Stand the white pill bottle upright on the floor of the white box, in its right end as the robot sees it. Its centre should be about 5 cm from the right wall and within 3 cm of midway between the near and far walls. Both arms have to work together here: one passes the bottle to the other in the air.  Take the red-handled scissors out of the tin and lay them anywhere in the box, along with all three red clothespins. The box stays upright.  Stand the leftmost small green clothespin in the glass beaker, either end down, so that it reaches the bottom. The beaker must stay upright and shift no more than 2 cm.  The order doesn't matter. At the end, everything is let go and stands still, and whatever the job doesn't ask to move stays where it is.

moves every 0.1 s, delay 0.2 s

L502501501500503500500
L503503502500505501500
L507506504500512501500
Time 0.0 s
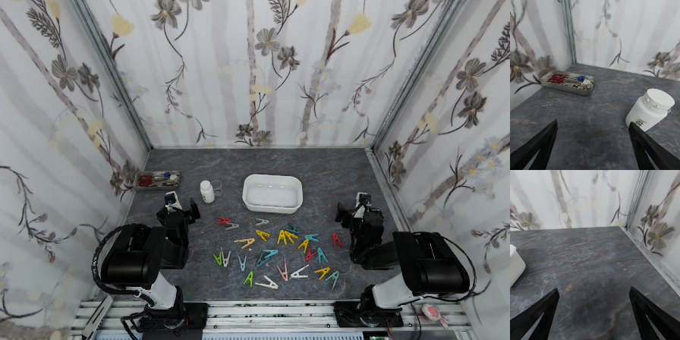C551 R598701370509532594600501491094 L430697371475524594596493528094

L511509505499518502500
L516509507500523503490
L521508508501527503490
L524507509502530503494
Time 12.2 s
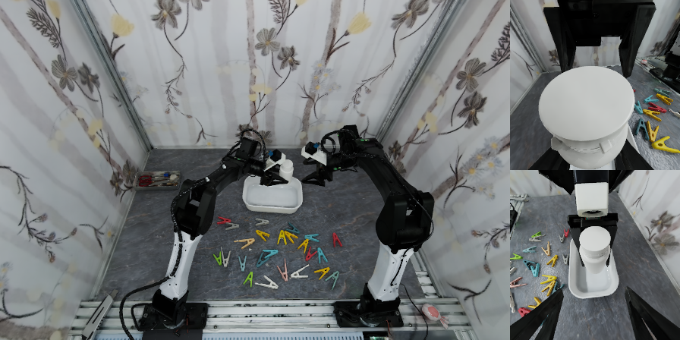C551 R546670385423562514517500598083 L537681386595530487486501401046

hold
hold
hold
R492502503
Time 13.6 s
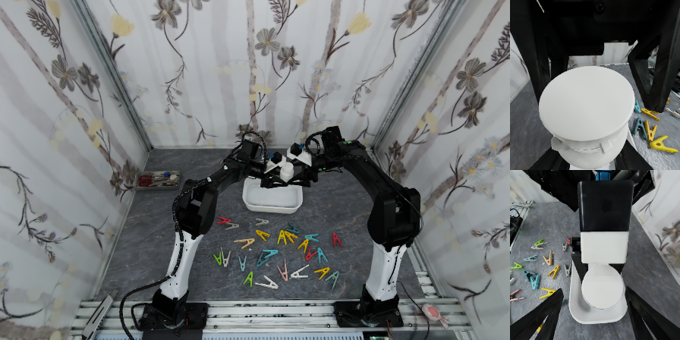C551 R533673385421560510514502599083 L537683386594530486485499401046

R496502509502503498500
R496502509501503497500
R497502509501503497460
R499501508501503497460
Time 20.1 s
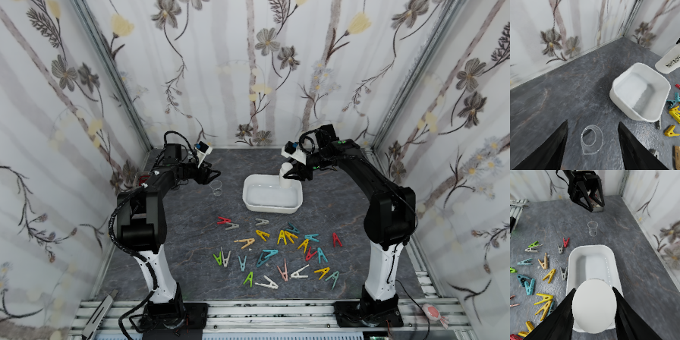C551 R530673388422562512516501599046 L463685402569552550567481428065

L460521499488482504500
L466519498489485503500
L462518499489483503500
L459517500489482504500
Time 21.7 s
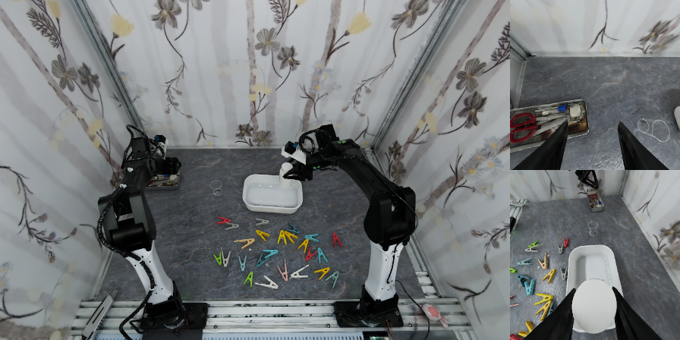C551 R530673388422562512516501599046 L417687410518572568598485491065

L463532499487484501500
R504506500 L460534497486482502500
R507511500 L458535496485481502500
R507512500 L463533497486483501500
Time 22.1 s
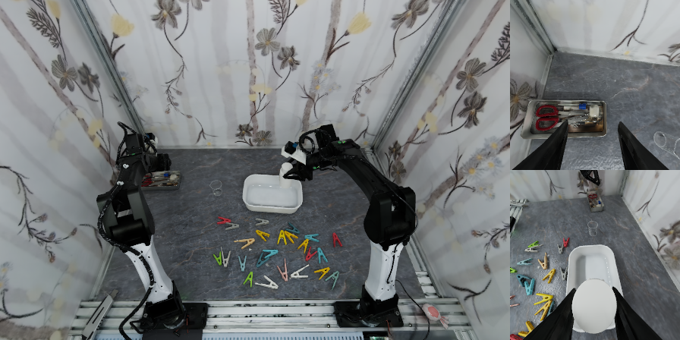C551 R530673388422562512516500599046 L404688412502576565599488510065

R510525500 L462534496486483501500
R510535500 L461536493485482501500
R510538499 L464536494485483501500
R506539500502498501490 L465541493486484501500
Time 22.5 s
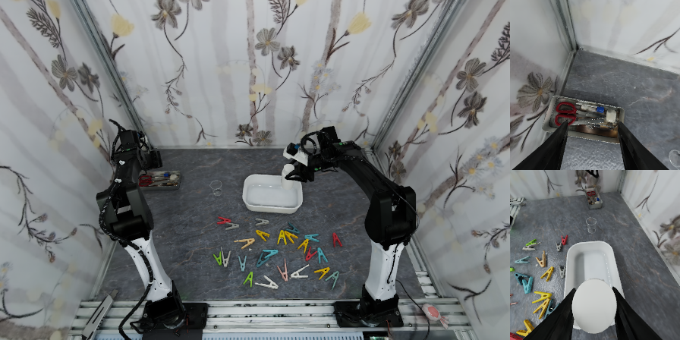C551 R533679388423563513518502598046 L393688414490579561596492527065

R501535502504498502490 L469545491486486500500
R498533501504498502490 L473546491486487500500
R498528501504498502490 L476544491487489499500
R497518501503498502490 L484539491489492499500
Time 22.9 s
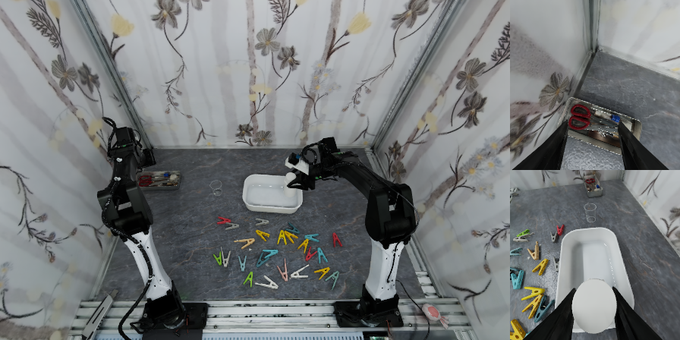C551 R535691388424564512518503598046 L383692416480581555591496540065

R497514501503498502490 L489540490490495499500
R498513500503498502490 L493542490491497499500
R498515497501498502490 L494544492492498498500
R498516496 L494547492492498498500
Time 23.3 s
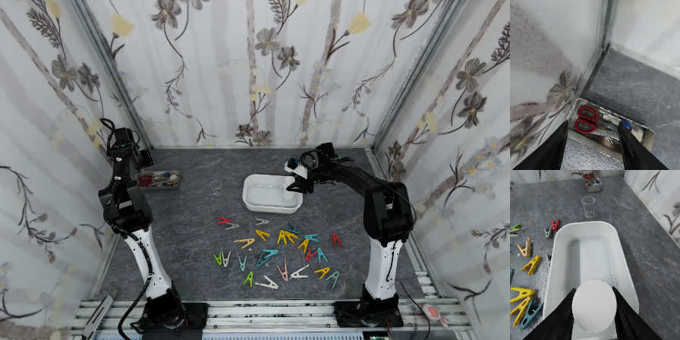C551 R535695389423563514518501598046 L380694415476582551589497545065

R498515496 L494549492491498498500
R498513496 L495549491491499498500
R498512495 L495548492492499498500
R498512495 L495546491492499498500
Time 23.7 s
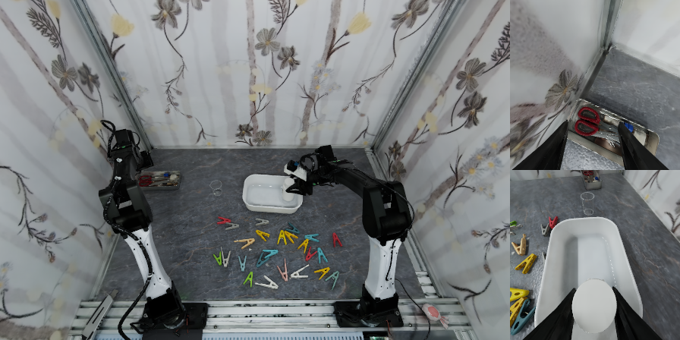C551 R535698389424563514518501598046 L380696416476583551589497546065

R498510495 L495543492492499498500
R498507495 L496540492492499498500
R498506494 L497539491492499498500
R498505494 L497538491492499498500
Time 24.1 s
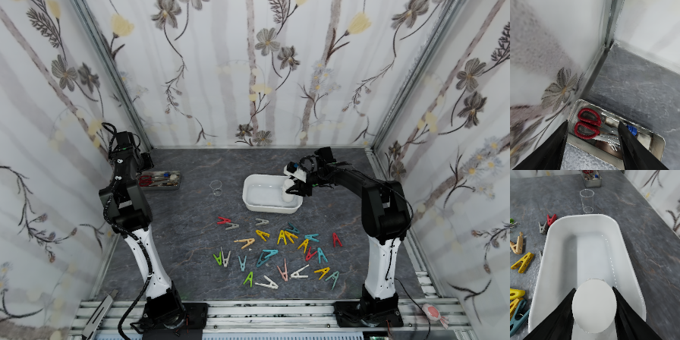C551 R535701390423563514518500598046 L379699416476583551589497546065

R499505494 L497537491492499498500
R499504494 L497538491492499498500
R499503494 L498534491493499498500
R498501496 L499523492495500499500
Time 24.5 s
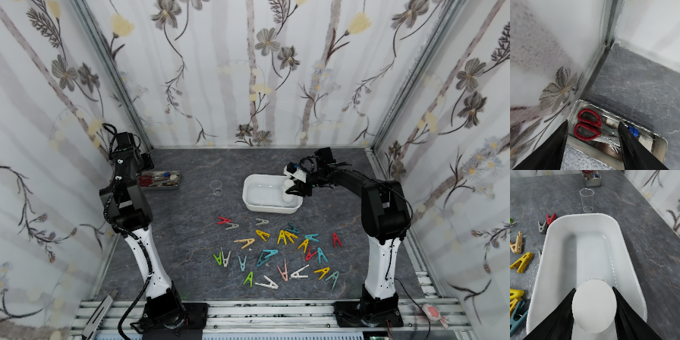C551 R535701389423563514518500598046 L379701416476583550589498546065

R499501498 L499508497
L499496502
L499494503
L500494502
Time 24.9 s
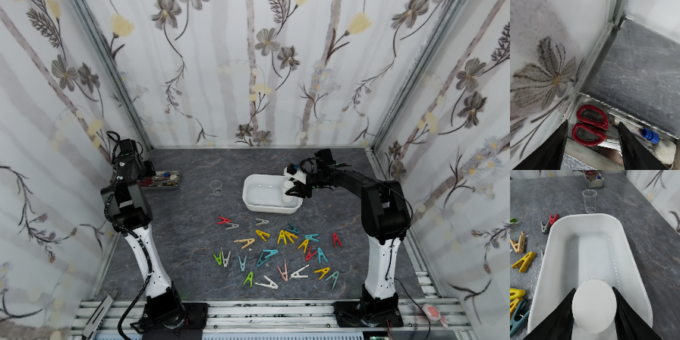C551 R534702388422562513517500599046 L379710413478587544588499547065

L500495502
L500495502
L500495501
L500495501
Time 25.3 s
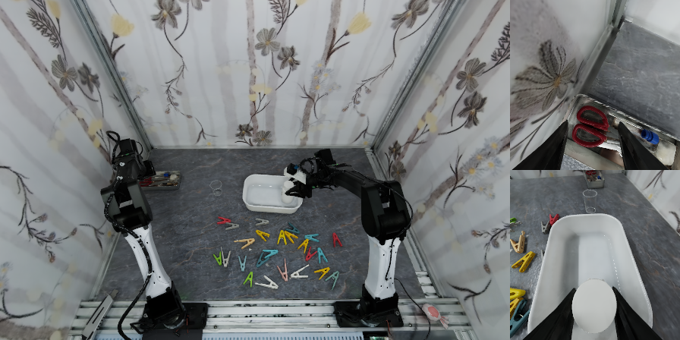C551 R534702388422561513517500599046 L378709413477587545588499547065

L500495501
L500495501
L500495501
L500495501
L500496501
L500496501
L500496501
L500496501
L500496501
R500500499500500499530 L499501503
R500500500500500499530 L499506505500502500500
R500499500500500500522 L499512504
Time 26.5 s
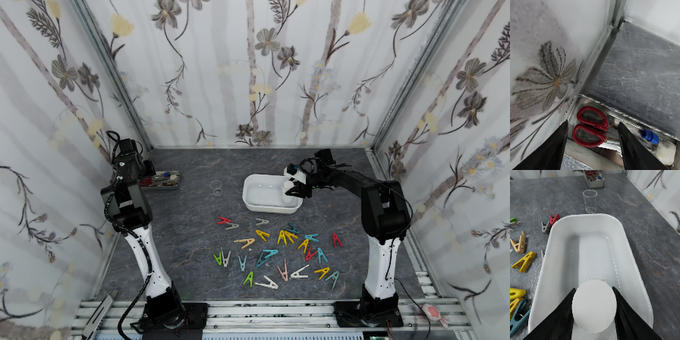C551 R534702388422561513517501599050 L378709413477586545588499547065

L500520502
R500496501 L501529499
R501493501 L501534498497501498500
R502486501 L502537496496501498500
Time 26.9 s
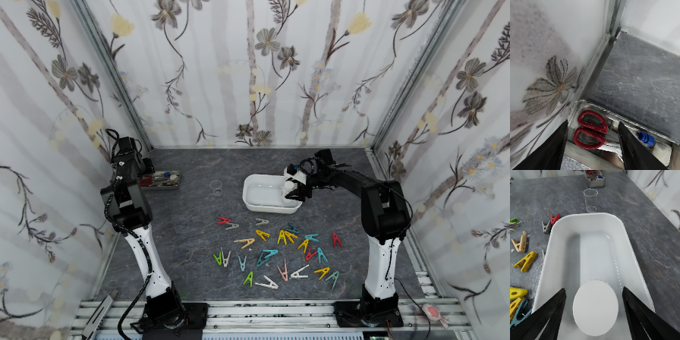C551 R534702388422562512517502599075 L378707415476584548589499546065

R504478501 L503538495495500497500
R505469502 L503536494495500497500
R506461504504500500500 L503535493495500497500
R507449503505500501500 L503533493495500497500
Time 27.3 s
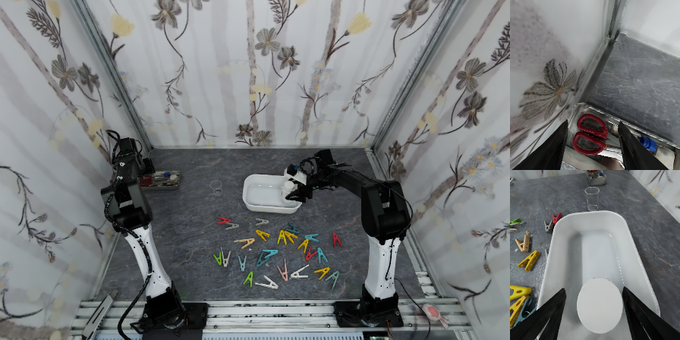C551 R535702387423563510517504599075 L377708416475583549589500545065

R508439501506500501500 L503531493495500497500
R506445500506500501500 L503530493495500497500
R505445499503506499500 L503530493495500497500
R505447496499512497500 L503528493495500497500
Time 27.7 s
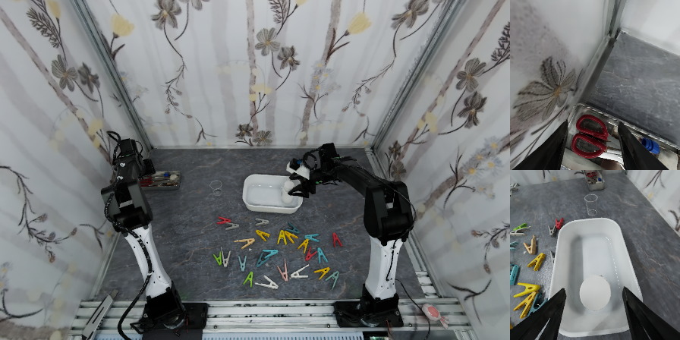C551 R537693388423563511517504598075 L377709416475583549589499545065

R513461489496519494500 L502519495496500498460
R521473483496523493500 L502510496497500498460
R527491476495526492489 L501502498499500499460
R529503478495527491489 L501502498499500499460
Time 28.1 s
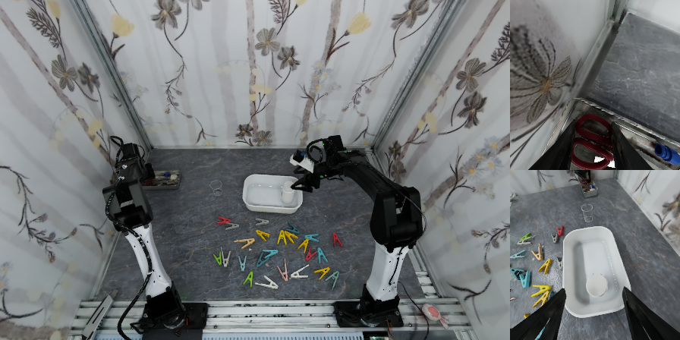C551 R540683385426565516527507596075 L378716415477586546589500545044

R530507482496528491494 L501502498499500499460
R530506486497528490500 L501502498499500499460
R531504487498528491500 L501497498
R531503487499528491500 L501492498
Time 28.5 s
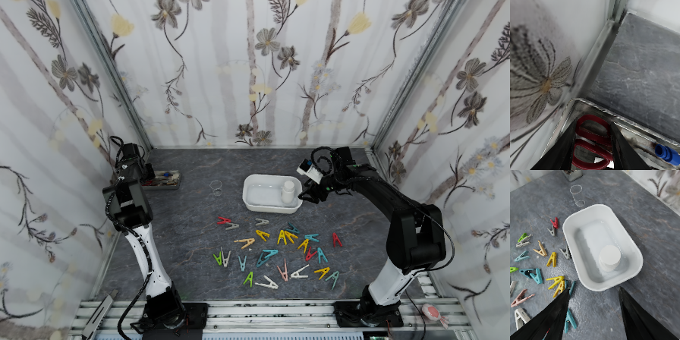C551 R548687374437574524549514586065 L378716415477586546589500545043

R532504486499528491488 L501479498
R532504485499528490488 L501466498
R533504485499529490494 L500456500
R533506484498529490500 L499449503
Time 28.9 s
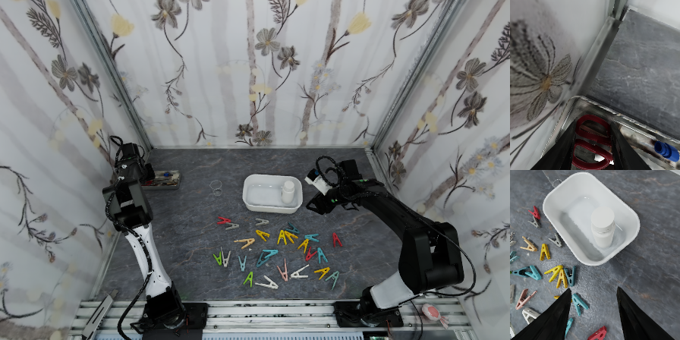C551 R557693365452582531570515570057 L378715414478587544589500545043

R532507483498528490500 L499458503503500502490
R531508482498528490500 L499467502503500502490
R532508480497528490491 L500475501503500502490
R532508480497527490491 L499475503504500502490
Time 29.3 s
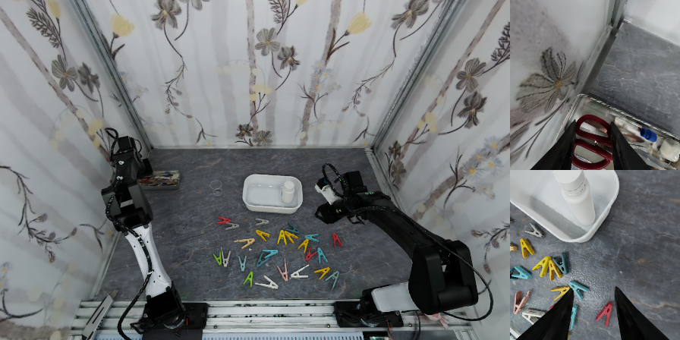C551 R566698357468588535586512549054 L378708413479588543589500546043

R525503488499521492495 L498473506505500503490
R522503489500519493500 L498473506506500503490
R520502490500517493500 L498473507506500503490
R519502489500516494500 L498475506505500502490
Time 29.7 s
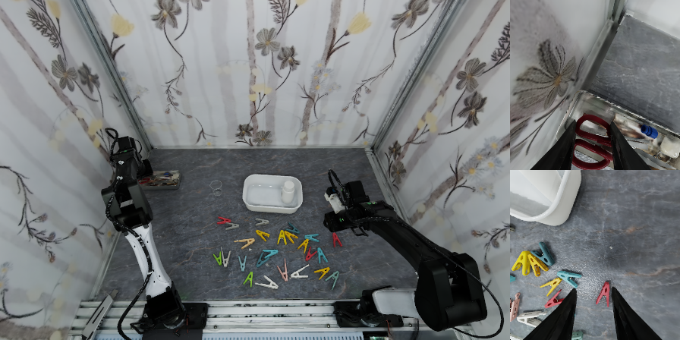C551 R574702350483593534595507529046 L378708412479589541589500546043

R517500492501514494500 L498478506505500502490
R512497496503510495500 L499484504504500502490
R510498499503507496500 L500494501
R508499501504505496500 L501502500
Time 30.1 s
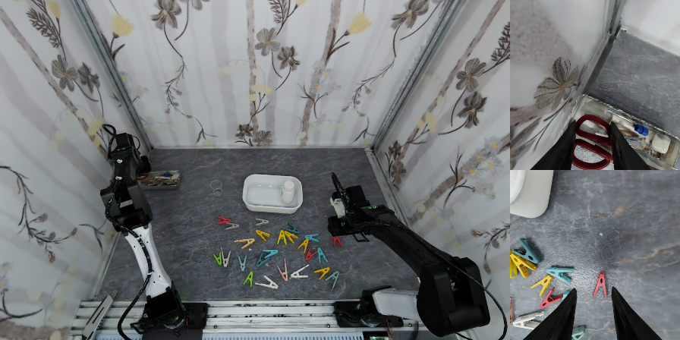C551 R578705345491595531599505516046 L378703414478587545589499546043

R508501501504505497500 L501509499
R507502502505505497500 L502510499
R507500504505504497500 L501509499
R507499506506504497500 L501506500
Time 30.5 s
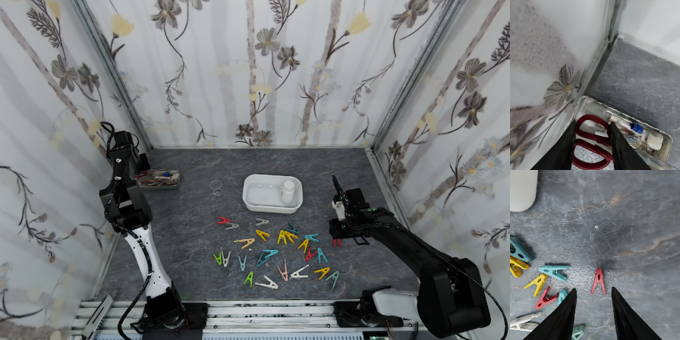C551 R579708343493596529599503513046 L378700414477586546589499546043

R506496508507503497500 L500505500
R505495508506503497500 L500505500
R505493509506503498500 L500505499
R505493509506503498500 L500505500
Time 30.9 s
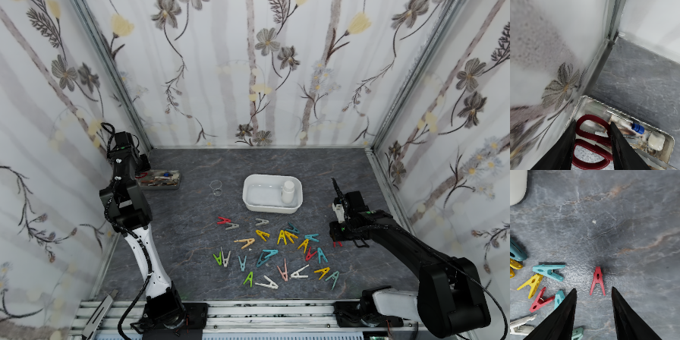C551 R580710342494596528599503512046 L378701414477586546589499546043

R504492509506503498500 L500504500
R504493509506502498500 L500503500
R504493507506502498500 L500503500
R503494505504502498500 L500503500
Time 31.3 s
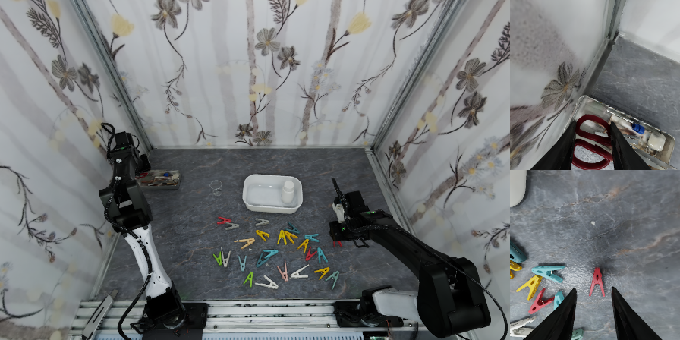C551 R580709343495595530599502511046 L378701414477586546589499546043

R502497503 L500503500
L500503500
L500503500
L500503500
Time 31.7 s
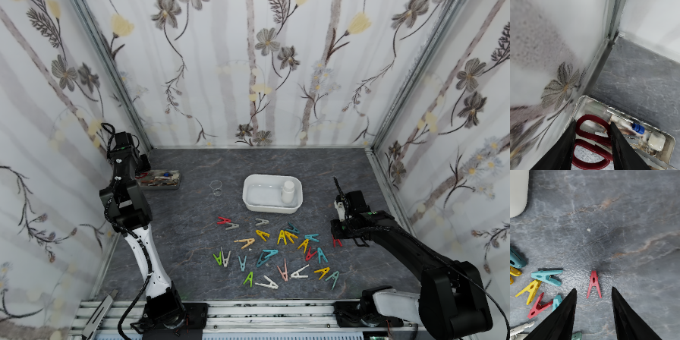C551 R582708344497594534600500508046 L378701414477586546589499546043

L500503500
L500503500
hold
hold
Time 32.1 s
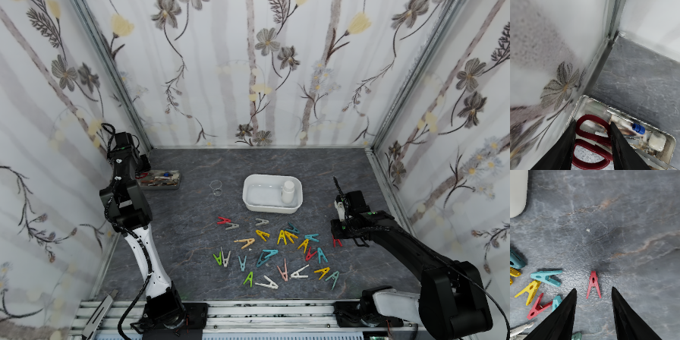C551 R582708344497594534600500508046 L378702414477586546589499546043

hold
hold
hold
hold
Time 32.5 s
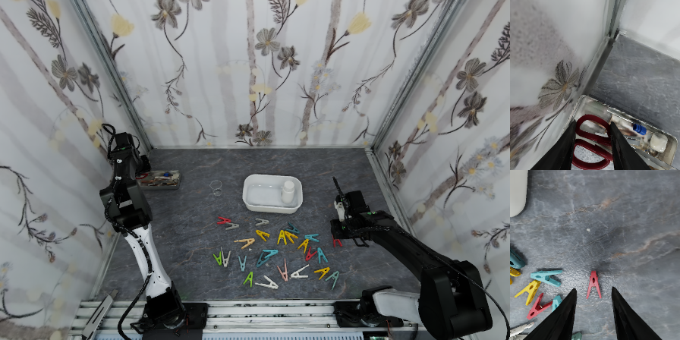C551 R581708344498594534600500508046 L378702414477586546589499546043

hold
R499507501500499501490 L501491500500501500490
R499514501500499501490 L503484499499502500490
R499522501500499501494 L517480497499504500490
R500527499 L531482493499506499490
R500524500 L538485489498506499490
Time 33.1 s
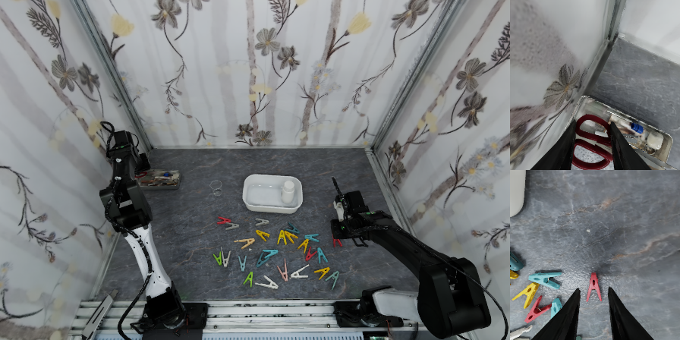C551 R581710345498594533600500508037 L378699415477586546589499545043

R499518502 L546481489499507500490
R499513504 L547474493502507501490
R499511503 L546475492504506501490
R499509501 L533478495504504501490
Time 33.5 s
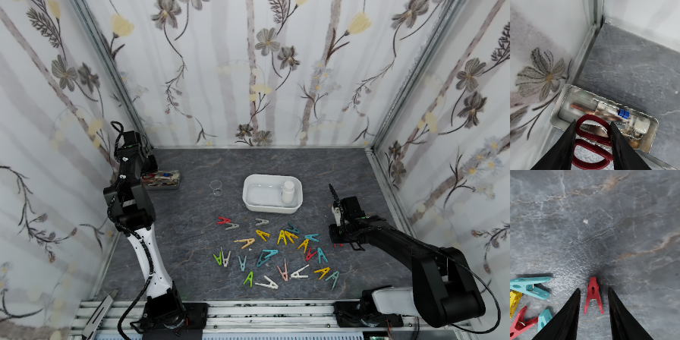C551 R582717344498595532600499508036 L389701412482589543592500540043

R500508500 L531481495505503501490
R500507499 L533483496505503501490
R500507498 L540484492504504501490
R500507497 L532481496505503502490
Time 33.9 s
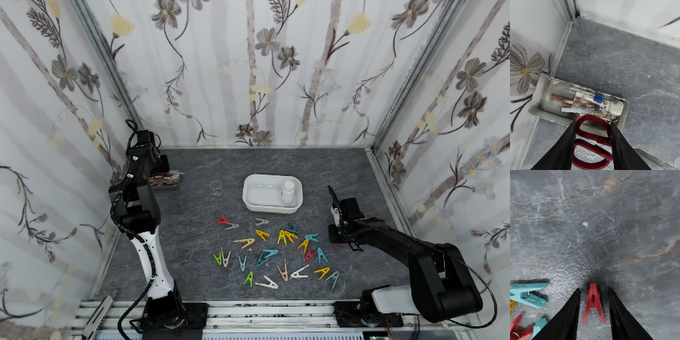C551 R581719345498594534600499508036 L403700410486589543595499532043

R500505497 L534479497505503502490
R500505497 L533480496505502502490
R500504496 L538483493504502501490
R500504496 L530484493504502501490
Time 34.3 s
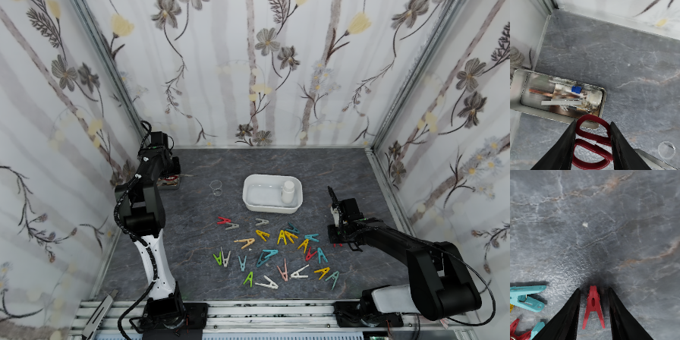C551 R581720346498594534600500508036 L415699409488589544596499527043

R500504496 L532484494504502501490
R500502498 L533484493504502501490
R500502497 L538484491504502501490
R501502497 L531484492504502501490
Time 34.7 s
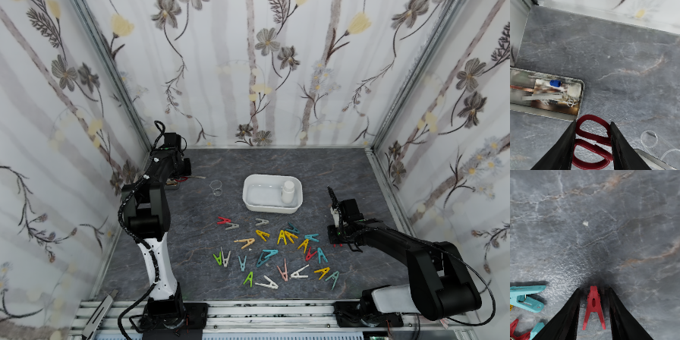C551 R581720345497594534600500509036 L426699408491589544598499522043

R501502497499500499463 L532484493504502501490
R500502497499500499463 L532484493504502501490
R501502496499500499484 L537486491504502501490
R502501497499501499484 L529486492504501500490
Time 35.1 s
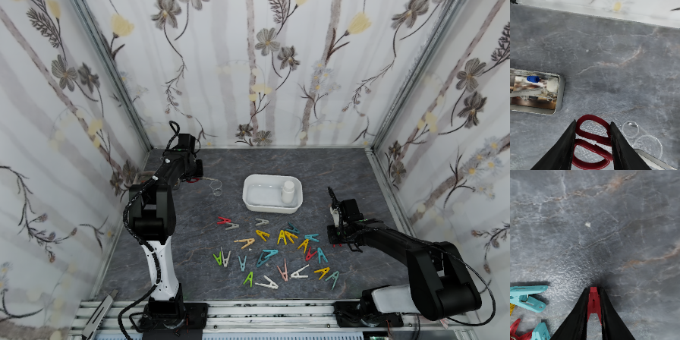C551 R581720346496594535600501509016 L439698406493589544599499517043

R502501497499501499484 L531485492504502500490
R502501497 L532485492504502500490
R502501497 L536485490504502500490
R502501497 L528486491503501500490
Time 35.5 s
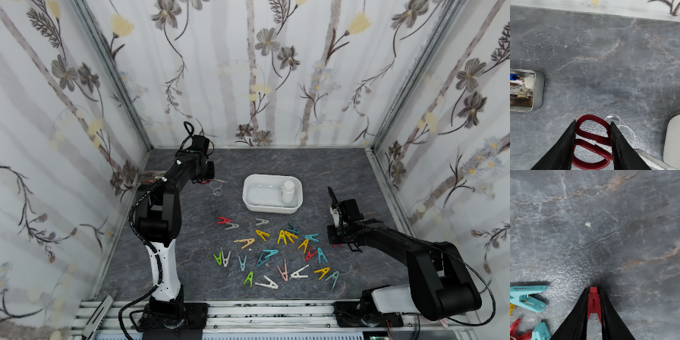C551 R581721346496594535600501509016 L452698404496589545599499511043

R502501497 L531486490503502500490
R502501497 L531486491503502501490
R502501497 L536486490503502501490
R502501497 L528486491
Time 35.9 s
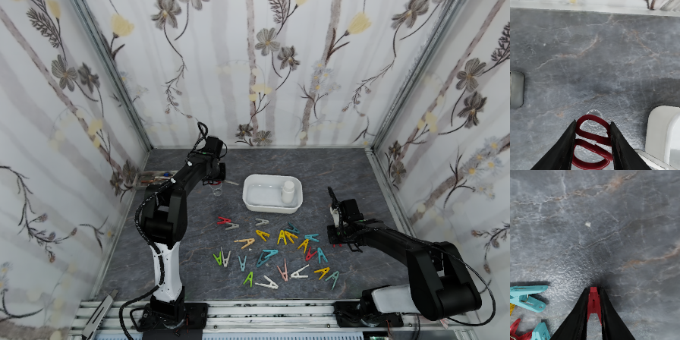C551 R581721346496594535600501509016 L463698403498589545600499506043

R502498497 L530486492502502500490
R502495497 L530487494502501500490
R502493497 L535488494502502500490
R502492497 L526493494
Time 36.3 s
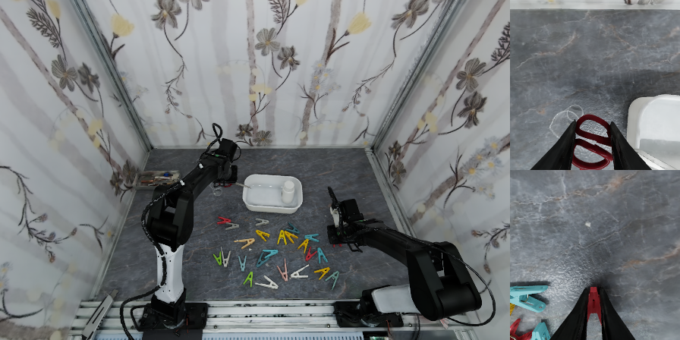C551 R581721346496594535600501509016 L475697400501589546600499501043

R502484499 L530500491499502501490
R501475501 L530504491498502502490
R500468504 L535503491498502502490
R500470507503501500490 L528501492
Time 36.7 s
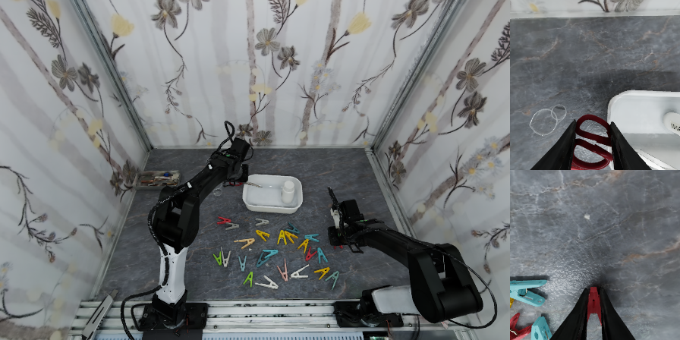C551 R581720343496595532600501509016 L487694399504588548600497496043

R500472506 L529500491499502502490
R501473503 L529501492499502502490
R501470504 L534502492499502502490
R501473506 L526503492
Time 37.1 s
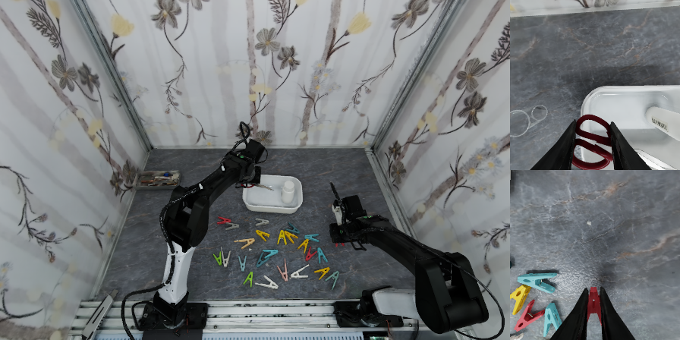C551 R581714343496595532600501509016 L499694397507588547600497491043

R501480505 L520516492499502502490
R501486504 L513528493499502503490
R501488505 L513536496499503503490
R500487507504501500490 L508531498499502503490
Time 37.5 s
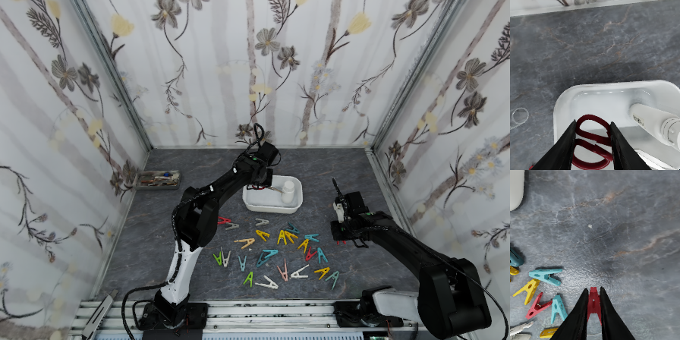C551 R581710343496595531600501509016 L510696395510588546599497486043

R500487508504501500490 L503530499
R500486508504501500490 L501525498501502501490
R500488508504501500490 L499524499
R501492505 L499522500
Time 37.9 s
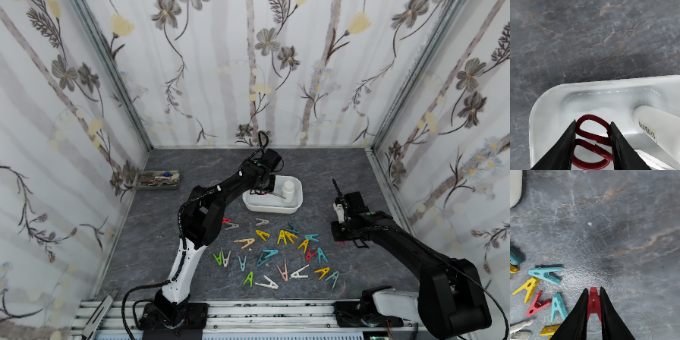C551 R581709343496595531600501509016 L513705395509589544599498484043

R501497502 L500518501502502501490
L500515501
L498516499
L498516499
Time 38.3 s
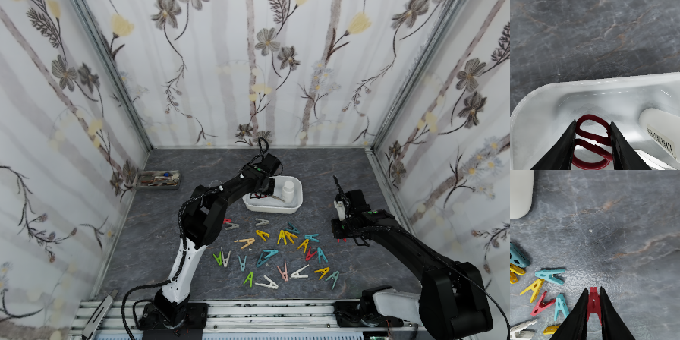C551 R581707344496594534600501509016 L513710395510589545599497483043

L497516498
L497517498
L497514497
L497511497499501502515
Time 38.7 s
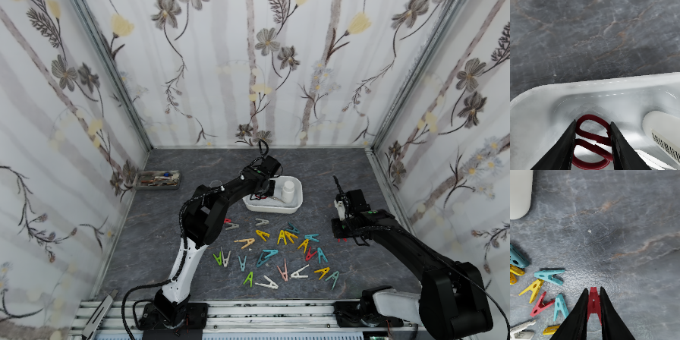C551 R581706345497594534600500509016 L513713395511589545598497483043

L497508497500501502515
L496507497500501502513
L496507497
L496508496
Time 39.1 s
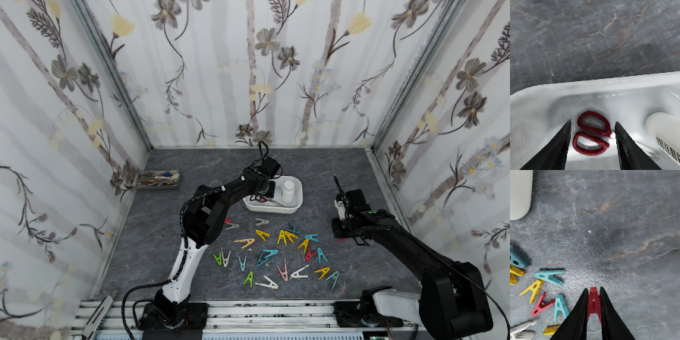C551 R581706345497594534600500509016 L513714395511588545598497482057

L496506497
L497503498
hold
hold
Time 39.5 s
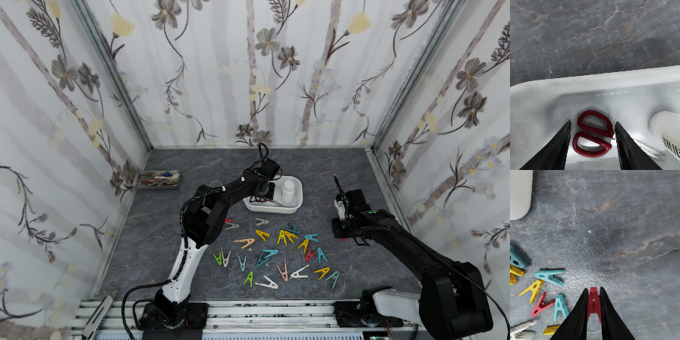C551 R581706345497594534600500509016 L513716394510589545598498481057

L500498501
L500497501
L500498500
L501498500
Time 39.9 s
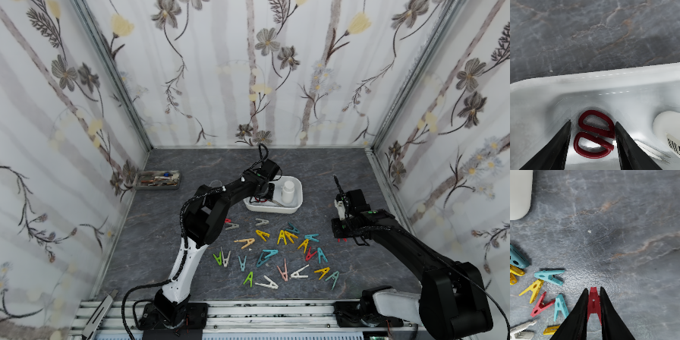C551 R581706345497594534600500509016 L512716394509589545598499481057

L501498500
L501498500
L501498500
L501498500
L501498500
L501498500
L501498500
L501498500
L500498500
L500498501
L500498501
L500498501
L500498501
L500498501
R500493500 L500490501
R500486500 L500483500
R495468502 L500467500500504500500
R492454502 L500454499500509500500
R480450508 L497443497499516500500
R471455510496501499490 L496438494499522500500
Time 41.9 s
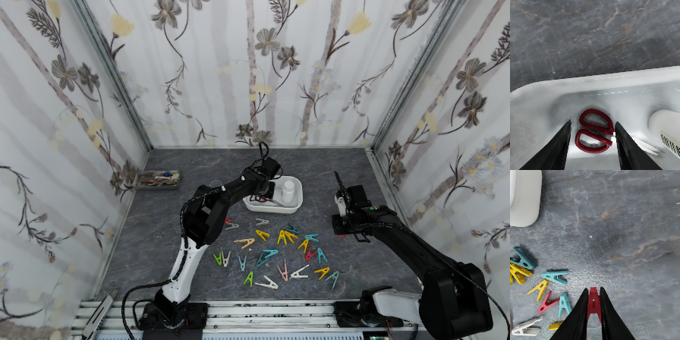C551 R580700347496593536600501509016 L512713394509589544598500480057

R467477510493502498490 L486453487498524501500
R469494510492504498490 L477471481497523502500
R474503509493505498490 L473487476496522503500
R473503512495505498490 L472499473495522503500
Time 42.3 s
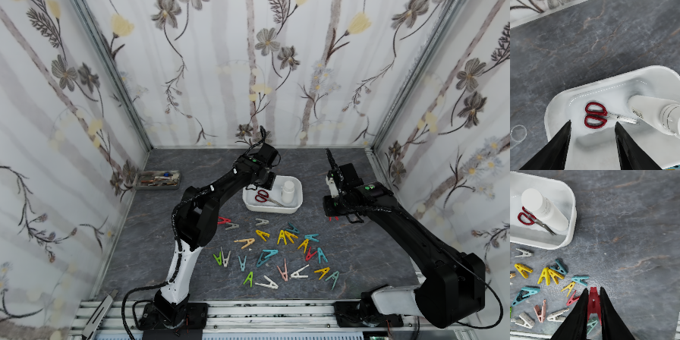C551 R568684355494592538599502512016 L512696394517588544593500463057

R470501516497504498490 L473503474496522503500
R470502518498504498490 L475502475497522501500
R470504519498503499490 L476499477499522500500
R470504519498504498490 L477497478500523499500
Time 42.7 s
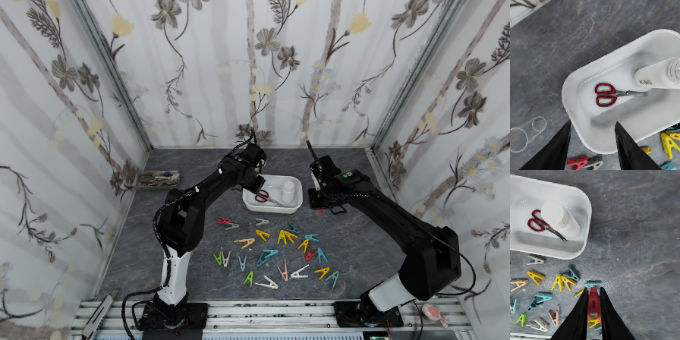C551 R557684361495594534599501510016 L501695387520591536585503447057

R470503519498503498490 L478496479500522499500
R469503519498503498490 L478497480500522499500
R471504518498503498490 L478499478500523499500
R472505518498503498490 L477501476499523499500
